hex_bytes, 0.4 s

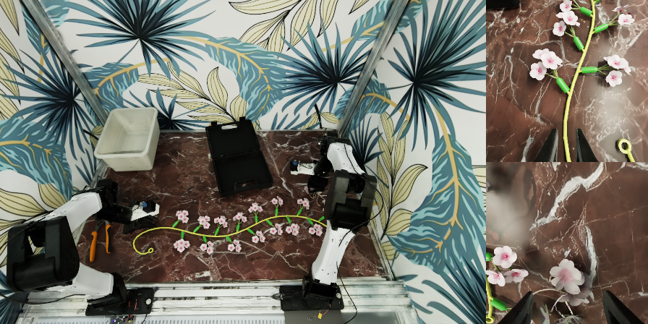R 287 812 498, -11 99 3, 28 0 96, 68. L -316 814 332, 66 75 8, 13 -1 -99, 19. Camera 880, 1 80 60, 100 -1 0

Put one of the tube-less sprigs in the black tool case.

7EA7F78E582B8A16F745D800800800800800800C8B
